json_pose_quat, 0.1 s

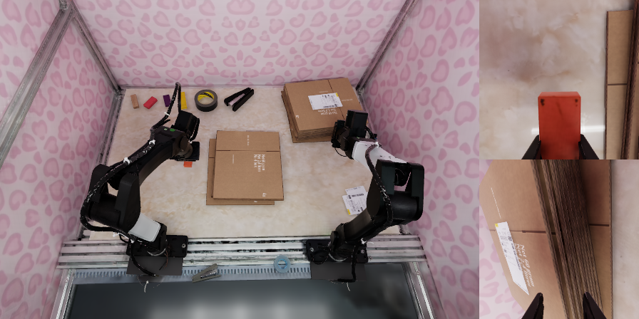R 441 -346 103, 73 -10 -68, -68 7 -73, 33. L 313 225 92, 32 1 -95, 1 -100 -1, 29. Camera -158 34 941, 48 0 -88, 3 -100 1
{"right": {"position": [0.441, -0.346, 0.103], "rotation": [0.259, -0.612, 0.683, -0.304], "gripper": 0.033}, "left": {"position": [0.313, 0.225, 0.092], "rotation": [0.007, -0.987, -0.006, -0.162], "gripper": 0.029}}

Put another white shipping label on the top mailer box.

{"right": {"position": [0.350, -0.362, 0.095], "rotation": [0.129, -0.661, 0.687, -0.272], "gripper": 0.052}, "left": {"rotation": [0.007, -0.987, -0.005, -0.162], "gripper": 0.012}}
